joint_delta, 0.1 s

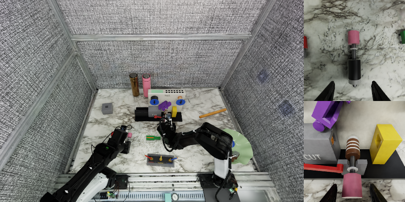R joints 52 113 48 26 46 31, 361 -43 53, 91 -2 -42, -3 -100 0, 48. L joints -26 46 27 -43 -7 -14, 193 237 80, 49 -9 -87, -18 -98 0, 55. Camera -118 64 887, 63 0 -78, -1 -100 -1

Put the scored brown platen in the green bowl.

R494509504513490490501 L500500500500500500501
